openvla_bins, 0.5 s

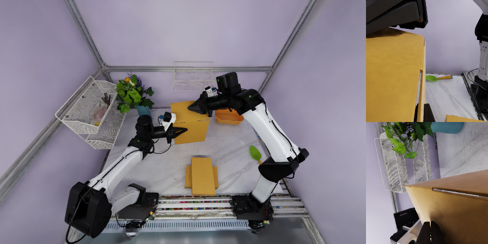R 36 -66 563, -85 11 52, 47 62 63, 0. L 8 35 579, 99 -11 9, 14 76 -64, 2. Camera 798, 1 -63 -78

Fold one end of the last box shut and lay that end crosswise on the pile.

136 136 139 129 123 128 0 128 128 129 128 127 127 0
